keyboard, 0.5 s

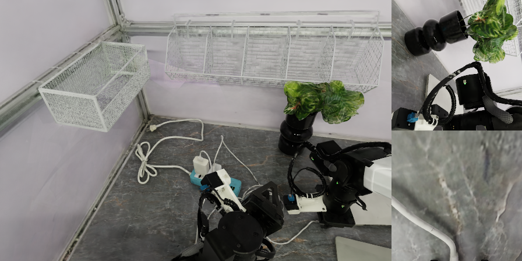R 297 627 291, -1 100 1, 15 -1 99, 31. L 115 422 258, 54 16 83, 40 -91 -9, 24. Camera 640, -5 68 73, 100 7 0

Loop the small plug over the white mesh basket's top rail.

R> f1 s1 k1 x31 L> f2 x1
